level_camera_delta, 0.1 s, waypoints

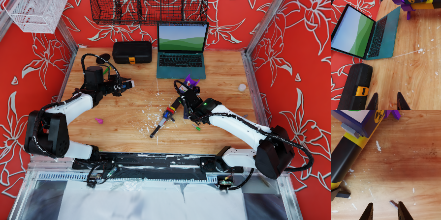R 140 769 386, 4 88 47, 100 -1 -5, 30. L -176 714 524, 70 43 57, 16 69 -71, 25. Camera 869, 1 89 46, 100 -1 0

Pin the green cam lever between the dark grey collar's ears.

R507508494501475501499 L467527540483479498499
